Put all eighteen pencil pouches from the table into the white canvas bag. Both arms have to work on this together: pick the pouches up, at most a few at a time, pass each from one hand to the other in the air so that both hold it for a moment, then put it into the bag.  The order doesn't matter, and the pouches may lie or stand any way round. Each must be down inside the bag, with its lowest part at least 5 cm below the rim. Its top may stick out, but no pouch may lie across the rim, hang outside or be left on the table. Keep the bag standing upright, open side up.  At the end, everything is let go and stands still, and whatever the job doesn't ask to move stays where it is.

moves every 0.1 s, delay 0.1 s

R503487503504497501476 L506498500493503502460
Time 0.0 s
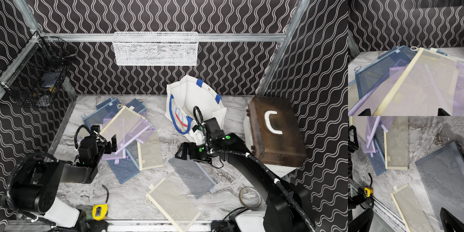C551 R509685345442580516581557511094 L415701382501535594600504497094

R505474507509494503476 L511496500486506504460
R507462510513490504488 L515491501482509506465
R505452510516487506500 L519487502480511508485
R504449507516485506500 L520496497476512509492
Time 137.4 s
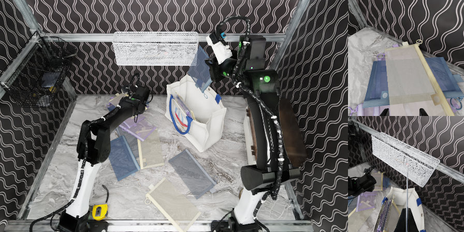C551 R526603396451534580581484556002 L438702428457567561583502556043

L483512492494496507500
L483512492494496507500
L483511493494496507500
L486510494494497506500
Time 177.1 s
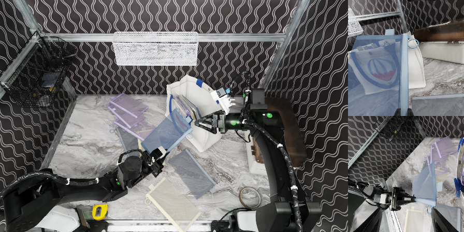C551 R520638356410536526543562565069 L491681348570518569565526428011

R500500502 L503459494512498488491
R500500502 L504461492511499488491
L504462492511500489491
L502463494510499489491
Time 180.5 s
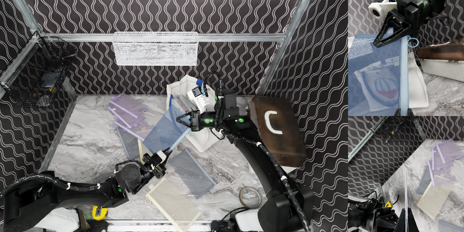C551 R501644363411536528545561566003 L493670344568500573570529435010

R498505498 L505496497501503499491
R498504498 L504495497501503498491
R498504497 L505495496501503498491
R498503497 L505494496501503498491
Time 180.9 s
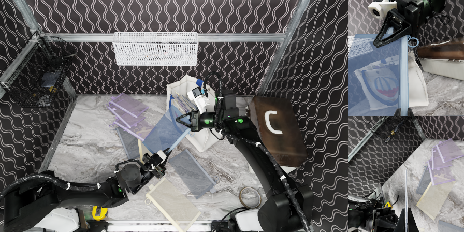C551 R501645363411535528545561565003 L493670344568501573570529435010

R498503497 L505494496502503498491
R498502498 L504494496502503498491
R498502498 L504494497502503498491
R498502498 L504494497501503498491
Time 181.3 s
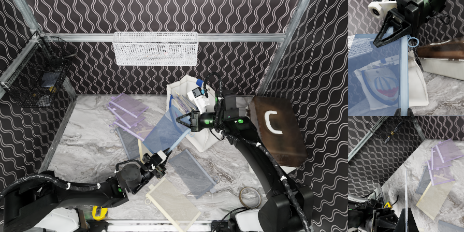C551 R501645363411535529545561565003 L493670344568501573570529435010

R498502498 L504494497501503498524
R498502498 L504494497501502498524
R498501498 L503495498501502498518
R504498502 L492511508498494503500
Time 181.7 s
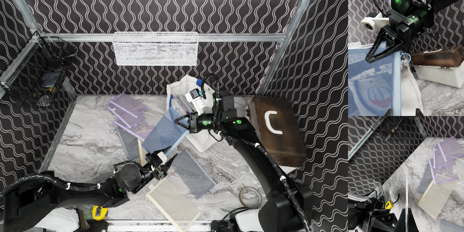C551 R500646362411536527544561566002 L497665341575493566565528429033

R505498504 L487521512496491506500
R504498503 L488523512495491507500
R506483506504503498498 L478523502495491507500
R507469508508504495498 L468523491496492506500
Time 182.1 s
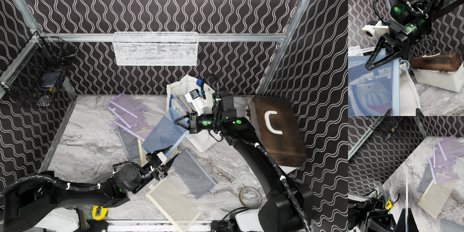C551 R500646362411537527545562565002 L497664340575493566565527429033

R508455511512506493498 L461519497494490504514
R510451511515507491498 L462510509493487500514
R511457510514507490498 L467509525491483499507
R512462511512508489498 L468517535488481500500
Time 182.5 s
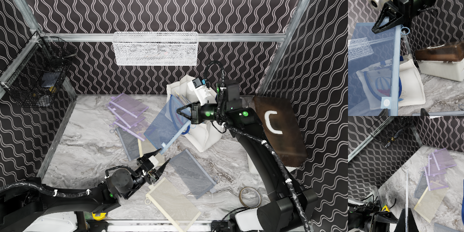C551 R502632365414537535551552569002 L488669340569498572570527434046

R512465512511508488498 L469522539487481501500
R513465512512509488498 L471520540487481500500
R515466513513509487498 L474517540488482499500
R516467515514509486498 L476515540488482499500
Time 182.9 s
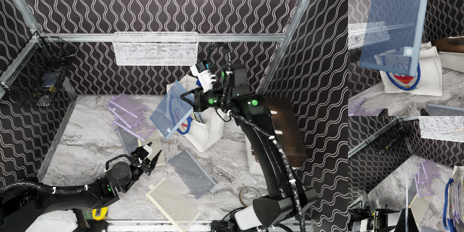C551 R505618369421539547560538570002 L478674351555507583580521445047

R519470519514509485498 L476514540488482498500
R522474523514510485498 L475514539488482498500
R527482527514510485498 L474515539488482499500
R531487530514510486498 L474516538488482499500
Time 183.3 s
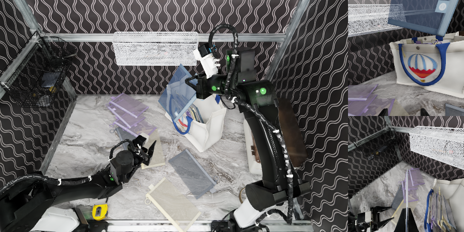C551 R509606375430539559569521569002 L472678363541516590589515457047

R534493533514509486498 L474516538489482499500
R533495534514508487498 L474516538489481499500
R532496535514508487498 L473516538488481499500
R531495535515507488498 L472516537488481499500
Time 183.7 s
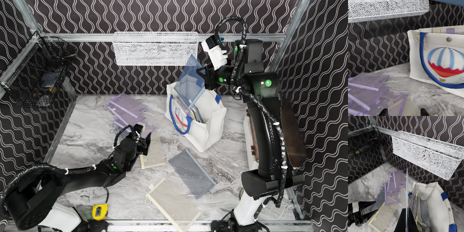C551 R519605386440540569577505563002 L465682375526525593595511471047

R530492536517507488498 L471516537488481499500
R530489537519507488498 L471518535488481500500
R520488527516505491498 L471519535488481500500
R511489518512503494498 L471519534488481500500
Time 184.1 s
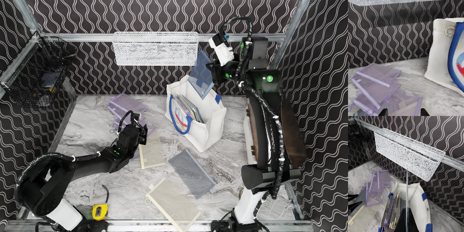C551 R528606395450538577581491558002 L458686388511535593599507486047

R504492510508501496498 L470519534488480500500
R502494507506501497498 L469519533487479501500
R502495506505501498498 L469519533487479501500
R502496506504501498498 L468520532487480501500
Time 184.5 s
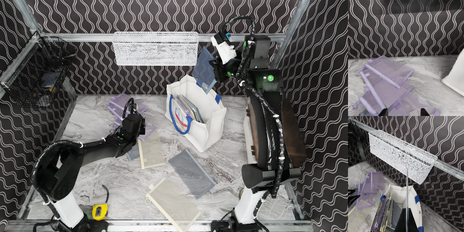C551 R530605398452536580582485556002 L452690400496544590600505502047

R502496504503501499498 L467521530487481502500
R501497503 L466522529487481502500
R501497502 L467522528488482502500
L467522528488482502500
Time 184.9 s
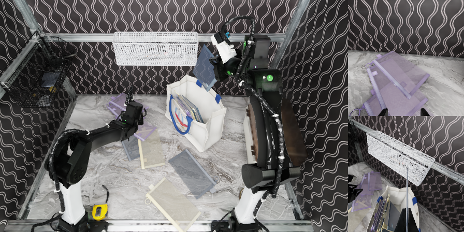C551 R530604399453534581582482555002 L445694413483553583598505518047

L467522527487482503500
L467522526487482503500
R500498498 L468521523487483503500
R500497498 L470521516488484503500
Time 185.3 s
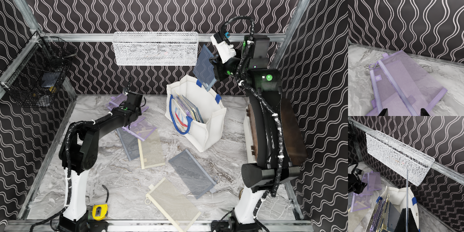C551 R530605399453534581582482555002 L438698426472560575595505531047

R500497498 L472520511488486504500
R500498498 L479516502490489504500
R500498498 L481514500491490504500
L482513499492491504500
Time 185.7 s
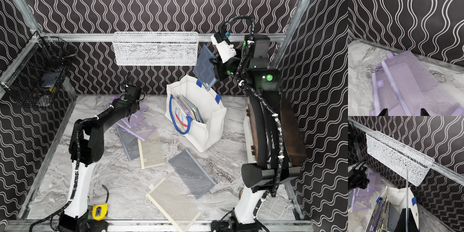C551 R530604399453534581582482555002 L433701433466565568592507539047

L482511502493491504500
R500499498 L481512501493491505500
R500499498 L481512499493491505500
L482512499494492505500
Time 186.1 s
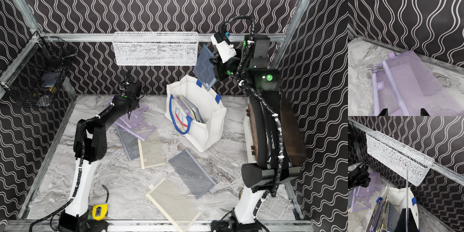C551 R530604399453534581582482555002 L432702436463567564590508543047

L483511498494492505500
L483511499494493505500
L484509497495493505500
L485509494495494505500
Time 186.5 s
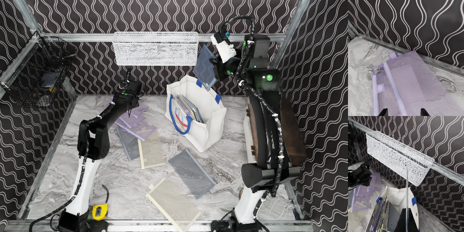C551 R530604399453534581582482555002 L430703438461569561588509546047

L487508492496495505500
L488507493497495505500
L489506494497496504500
L489506494497496504500
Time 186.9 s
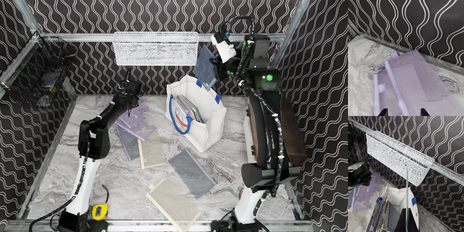C551 R530604399453534581582482555002 L429704438460569560588510547047

L490506495497496504500
L492505497498497503500
L496503499
hold
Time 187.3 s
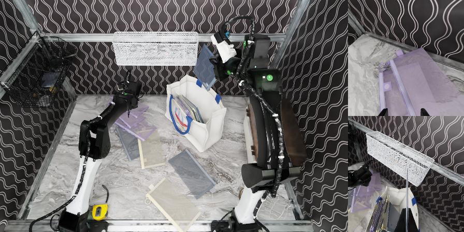C551 R530604399453533582582482555002 L427706436456570557586515549047

L501497501
R499502501 L501497502
R499502501 L501498501
R500502501
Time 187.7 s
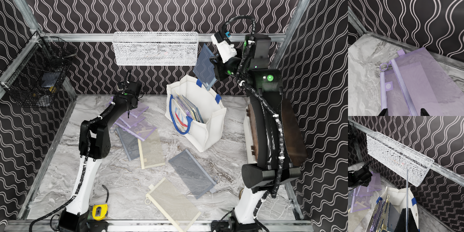C551 R531603399453533582582482555002 L426706436455569556585515550047

R500502501
R500502501
R500502501
R500502501
R500502501
R497515504497500498499 L495510505503500496500
R495528508495500497499 L488520509505500491500
R493538511494501496499 L484529511505500491500
R491535511496501495498 L485523514506500491500
R491528511499501495498 L493510519508501493500
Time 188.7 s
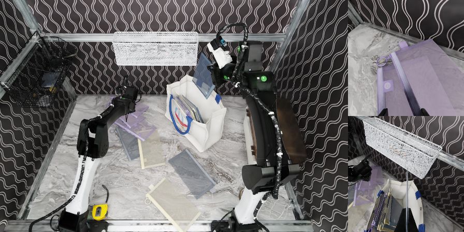C551 R529616401454543578582486556002 L421715437457571555585512551047

R493522510501501495498 L501513516506503495500
R494522510501501495499 L505519509502503496500
R493523510501501495498 L506526504500503498500
R493525510500501495499 L504530501498503499500
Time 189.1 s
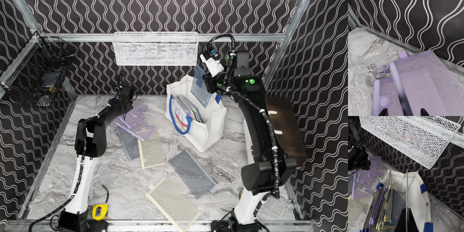C551 R527629404456551574581487557002 L420715442459569560585504553047

R493526511500501495498 L503529500498503499500
R493528512499502495499 L502529499497502499500
R493531513499502495498 L501533497496502500500
R493536513498501495499 L501532495495502500500
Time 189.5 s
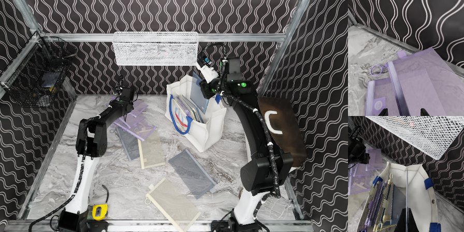C551 R525639405459556572581486557002 L420717443460567563585501553047

R493540514497501494499 L501532493494503500500
R494542515496501494499 L501532491492503500460
R493545516496501494498 L500532490492503500460
R494545514496501494498 L500532489491502501475
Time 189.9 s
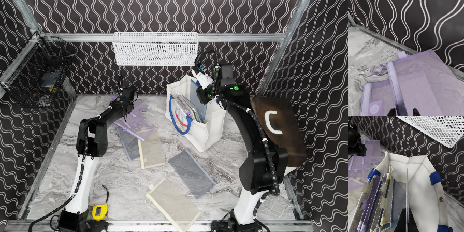C551 R524650407462562569581486557002 L420718445461565565585499553018

R494543513496501495499 L501532488491502501491
R494538512497501495498 L500517488491502500492
R493535511497500496498 L500502488491502500492
R494526509498500497524 L502488486491502501492
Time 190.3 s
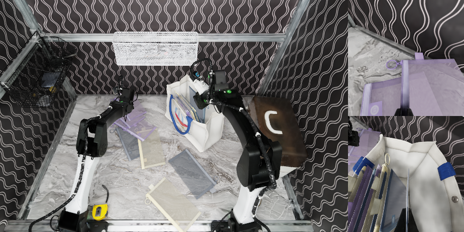C551 R523661409466567566581485557002 L420718445461565565585499552009

R495518507499500498524 L503474484492502501492
R496511505500500498517 L508464478493501501492
R496508505 L513454473495501500492
R499497498502499501500 L518448467500505500492
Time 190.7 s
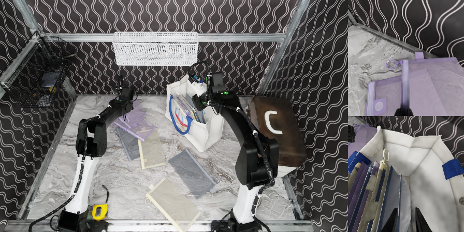C551 R522665410467568565581485557025 L420717442460569560585504552010

R502485491503499503500 L524443465506509500492
R505474483505498505500 L528439468514513499491
R506458478508498508500 L531434477520516498491
R505450473510497510540 L532430485526517498491
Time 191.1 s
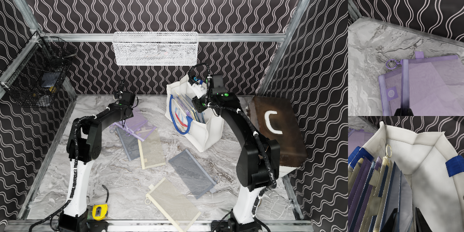C551 R523665407465568565581486558025 L423715425463573557589510544010

R503461481508498508540 L526432501525512497492
R501469480506497509526 L527428503527512496492
R498479475499496511506 L528427500528513495492
R497482466494494514500 L529428487528515496492
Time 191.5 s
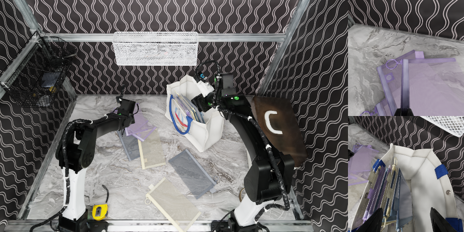C551 R524653400460559570580486558068 L429711417472568568594507532010

R497483472495495512500 L526429497525512496492
R496488480496497509500 L521432511524508495492
R494494475494496509500 L521432507524509494492
R493498466490495511500 L523435492524512495492
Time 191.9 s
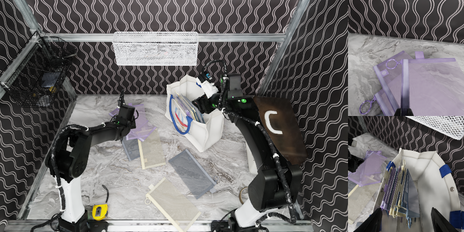C551 R524648394452557567579495561069 L434706411481561577598505521010

R493495456489494514500 L527432480525515496492
R494491465492495512500 L526430492525512495492
R493490464492494512500 L529427495527512494492
R492492462491494513500 L528428491527513494492
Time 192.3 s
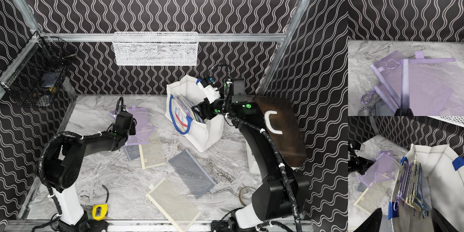C551 R523647385444556561576507564069 L438702403490555583599504509010

R492496455488493515500 L528431480526515494492
R491493451487493516500 L531428477527517494492
R492492464491494512500 L526430490525513493492
R492492464490494512500 L526430489526513493492
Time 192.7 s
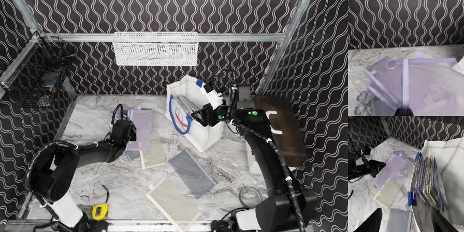C551 R521646373435554553572520567069 L443697394502547588600504495010

R492495462489494513500 L527432484526514493492
R492496455487493515500 L529433474526516494492
R491493451487492516500 L531428472527517493492
R492492463490494513500 L524431484525512492492
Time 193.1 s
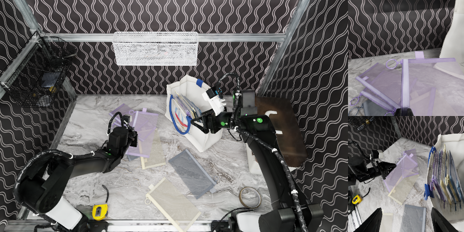C551 R520644363427550546565533568069 L449693386515538591598505482010

R492492464490494513500 L523432483524512492492
R492494462488493513500 L524434479524514492492
R492494455487492515500 L527434470525516493492
R491492451487492516500 L528431466526518492492
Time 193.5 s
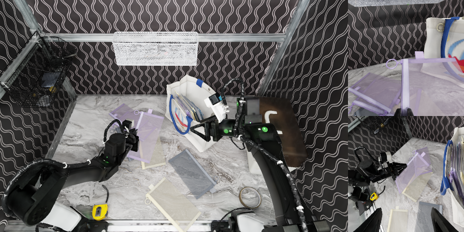C551 R518642353419545538558545568069 L454687379527529592595507470010

R491491450487492516500 L529430466527518492492
R493492464489493512500 L527430465526518492492
R495494479492495508500 L527431464526518492492
R497498490493497505500 L526432463526518491492
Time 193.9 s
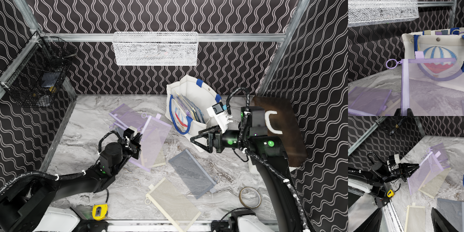C551 R516640341413538531548556568069 L462681369544518588588512454010

R498500494494498504500 L525434462525518491492
R499500495495498503500 L518441472521513491492
R499501495496498503500 L516442473520512491492
R499501497497499502500 L514443474520511491492
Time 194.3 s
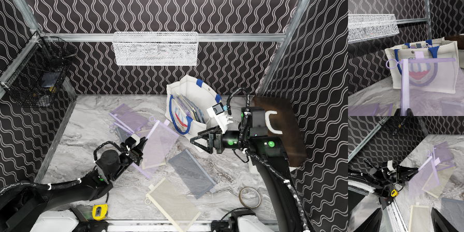C551 R516640340411536528545559567069 L468675360557508581580518442010

R499501498 L514446472519511491492
L509449478517508490492
L507449481516507490492
L506451482515507490492
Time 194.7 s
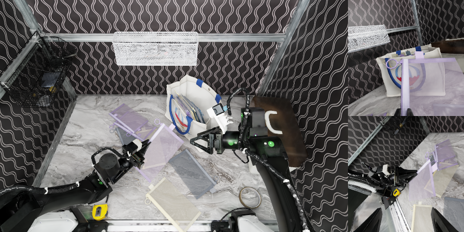C551 R515640339410535527544561566069 L472672355565503576574523437010

L506451481515507490492
L505452482514506489492
L504453483514506489492
L503453483513505489492
